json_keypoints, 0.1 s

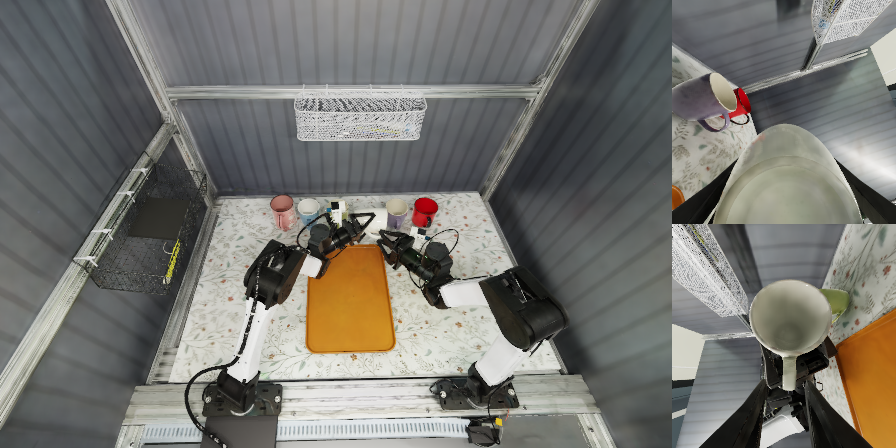R 395 -87 186, 74 67 -4, -9 4 -100, 37. L 473 -57 174, 45 -88 17, -32 2 95, 79. Camera -124 61 901, 63 -1 -78, -2 -100 -1
{"right": {"points": [306.2, -166.9, 191.1, 397.7, -87.6, 214.5, 392.6, -85.5, 157.8]}, "left": {"points": [418.9, 48.0, 154.7, 457.0, -56.6, 221.3, 488.2, -58.3, 127.6]}}

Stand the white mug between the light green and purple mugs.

{"right": {"points": [317.7, -156.5, 189.3, 410.2, -77.8, 210.0, 404.5, -76.3, 154.4]}, "left": {"points": [418.8, 48.0, 154.6, 463.4, -56.9, 201.9, 481.7, -58.0, 147.1]}}
